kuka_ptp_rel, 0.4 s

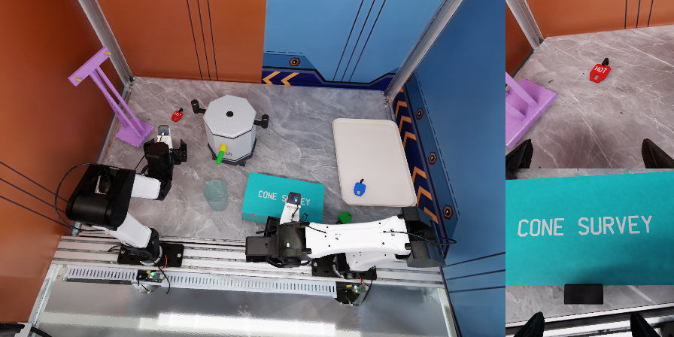R joints 92 77 56 -72 35 102, 89 -104 131, 59 -3 -81, -13 -99 -5, 69. L joints -6 91 20 48 -17 4, 379 314 82, 91 21 -36, 15 -97 -17, 92. Camera -141 -9 913, 46 1 -89, 6 -100 2

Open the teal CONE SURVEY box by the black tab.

R: PTP_REL {A1 1.18, A2 2.52, A3 0.46, A4 0.77, A5 -1.05, A6 0.91}
R: GRIP(68.1)
